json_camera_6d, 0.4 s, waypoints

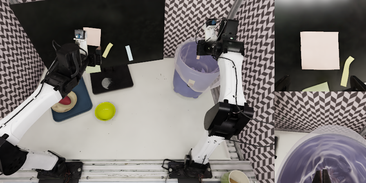R 300 -215 785, -14 -30 94, 99 -8 12, 2. L -213 -192 714, 8 -70 71, 99 14 3, 91. Camera 861, 1 -55 -84
{"right": {"position": [0.300, -0.215, 0.785], "rotation": [-0.039, -0.949, -0.311, 0.990, -0.080, 0.120], "gripper": 0.002}, "left": {"position": [-0.213, -0.192, 0.714], "rotation": [0.114, -0.697, -0.708, 0.990, 0.135, 0.026], "gripper": 0.091}}

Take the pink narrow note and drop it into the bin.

{"right": {"position": [0.323, -0.208, 0.803], "rotation": [-0.034, -0.950, -0.310, 0.997, -0.055, 0.060], "gripper": 0.000}, "left": {"position": [-0.213, -0.192, 0.714], "rotation": [0.114, -0.697, -0.708, 0.990, 0.135, 0.026], "gripper": 0.092}}
